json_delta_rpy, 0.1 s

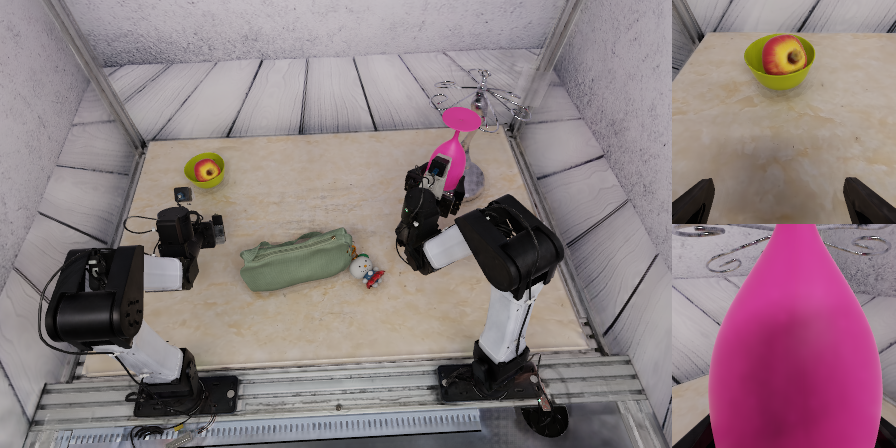R 419 -261 184, 84 -54 0, -54 -84 0, 79. L 394 326 86, 87 10 -48, 9 -99 -6, 86. Camera -186 -5 892, 56 -1 -83, -4 -100 -2

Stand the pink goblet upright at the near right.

{"right": {"position": {"x": -3.8, "y": 1.1, "z": 4.6}, "rotation": {"roll": -6.7, "pitch": 4.5, "yaw": -0.2}, "grip": 0.45}}
